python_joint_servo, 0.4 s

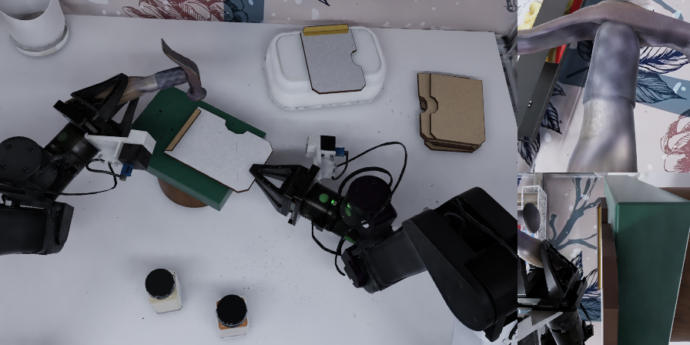R joints 27 115 34 80 -33 89, 349 -21 125, 48 88 -1, -1 -1 -100, 5. L joints -4 104 36 82 31 69, 432 180 220, 79 -58 18, 0 -30 -96, 31. Camera -12 4 833, 45 -3 -89, 1 -100 4
right.servo_j([0.473, 2.003, 0.587, 1.397, -0.571, 1.545])
right.gripper.move(0.005)
left.servo_j([-0.072, 1.813, 0.623, 1.423, 0.533, 1.210])
left.gripper.move(0.031)

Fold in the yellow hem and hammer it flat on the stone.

right.gripper.move(0.000)
left.servo_j([-0.063, 1.807, 0.605, 1.427, 0.540, 1.210])
left.gripper.move(0.001)
